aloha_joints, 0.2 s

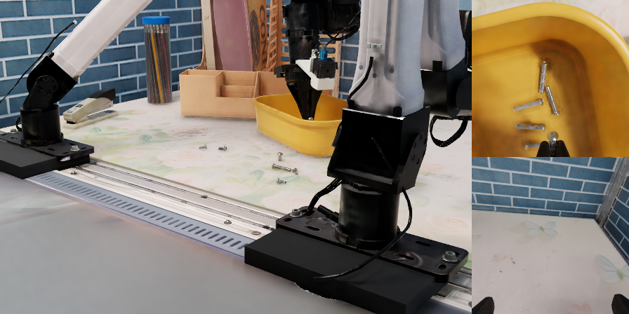R joints -2 88 13 65 4 -8, 367 -331 123, 98 -11 -19, -8 -99 15, 94. L joints -38 136 119 -72 13 90, 341 -13 59, -13 -19 -97, -78 63 -2, 3. Camera -539 -562 296, 74 60 -30, 63 -78 0
[-0.662, 2.375, 2.071, -1.253, 0.230, 1.578, 0.04, -0.034, 1.540, 0.220, 1.135, 0.071, -0.135, 1.00]

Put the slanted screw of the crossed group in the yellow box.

[-0.654, 2.390, 2.009, -1.189, 0.238, 1.591, 0.00, -0.034, 1.540, 0.220, 1.135, 0.071, -0.135, 1.00]
